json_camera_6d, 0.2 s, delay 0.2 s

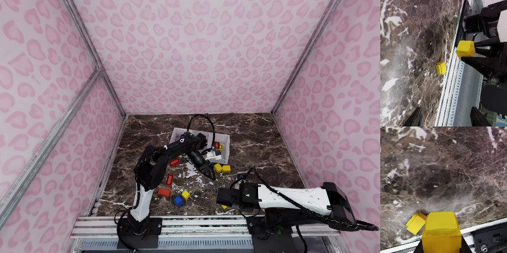R 221 355 752, 12 41 90, 98 11 -18, 31. L 105 253 795, 60 80 5, 23 -11 -97, 53. Camera 889, -1 -64 -77
{"right": {"position": [0.221, 0.355, 0.752], "rotation": [0.178, -0.903, 0.391, 0.977, 0.114, -0.181], "gripper": 0.031}, "left": {"position": [0.105, 0.253, 0.795], "rotation": [0.765, -0.594, 0.249, 0.231, -0.108, -0.967], "gripper": 0.053}}

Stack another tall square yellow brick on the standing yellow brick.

{"right": {"position": [0.166, 0.310, 0.771], "rotation": [-0.434, -0.900, 0.031, 0.893, -0.425, 0.150], "gripper": 0.000}, "left": {"position": [0.109, 0.251, 0.787], "rotation": [0.755, -0.610, 0.241, 0.188, -0.150, -0.971], "gripper": 0.053}}
